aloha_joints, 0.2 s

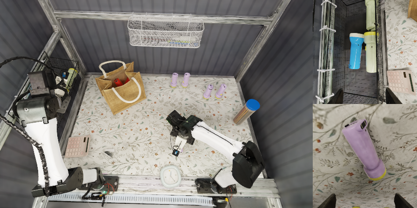R joints 43 88 64 -60 14 -113, 235 -134 106, 24 -9 -97, 41 91 2, 73. L joints 12 79 117 -86 -22 32, 263 424 407, 54 49 -69, -2 -81 -59, 53. Camera -98 6 968, 53 1 -85, 2 -100 0
[0.205, 1.375, 2.044, -1.498, -0.377, 0.561, 0.58, 0.746, 1.534, 1.125, -1.038, 0.242, -1.970, 0.80]

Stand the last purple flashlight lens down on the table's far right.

[0.205, 1.375, 2.044, -1.498, -0.377, 0.561, 0.59, 0.775, 1.544, 1.098, -1.073, 0.186, -1.944, 0.81]
